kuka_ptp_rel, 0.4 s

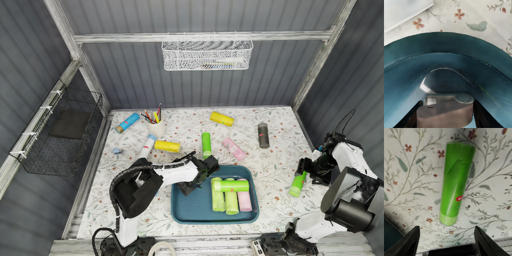R joints -31 90 64 -65 -6 -4, 232 -422 102, 4 11 -99, -46 -88 -12, 72. L joints -53 110 68 -47 -19 -92, 251 73 26, 26 19 -95, 65 -76 2, 62. Camera -123 50 893, 63 0 -78, -2 -100 -2

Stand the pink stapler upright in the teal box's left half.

R: PTP_REL {A1 -0.81, A2 0.82, A3 -1.58, A4 3.08, A5 -0.09, A6 2.79}
R: GRIP(72.2)
L: PTP_REL {A1 -0.36, A2 0.45, A3 0.39, A4 -0.43, A5 -1.09, A6 0.21}
L: GRIP(49.9)
